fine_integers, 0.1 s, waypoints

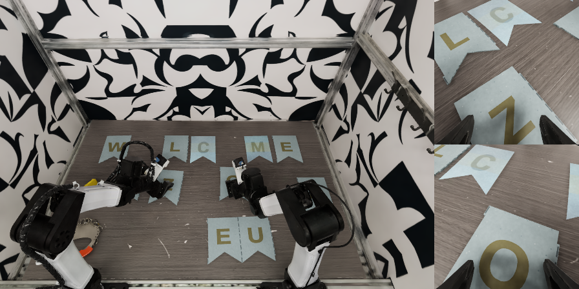R 400 -150 24, 74 31 -60, 38 -92 0, 77. L 389 139 43, 56 -49 -67, -66 -75 -1, 76. Camera -115 -61 882, 63 -1 -78, 0 -100 1
39990,-15035,2435,-26101,-5138,-13091,7716,38939,13866,4290,24671,-9287,11070,7590

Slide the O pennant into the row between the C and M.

38659,-15679,-348,-26781,-5231,-11871,7726,39752,20458,6393,24771,-9207,11030,7648
